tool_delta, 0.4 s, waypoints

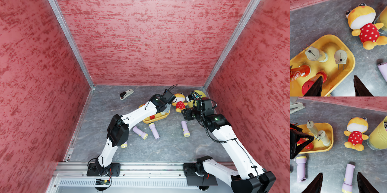R 282 661 414, -18 72 67, 97 0 25, 52. L 146 723 495, 23 79 57, 93 -1 -36, 47. Camera 901, 1 78 63, 100 -2 0

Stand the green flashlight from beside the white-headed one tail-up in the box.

R501500500500500500499 L498501480502498500501
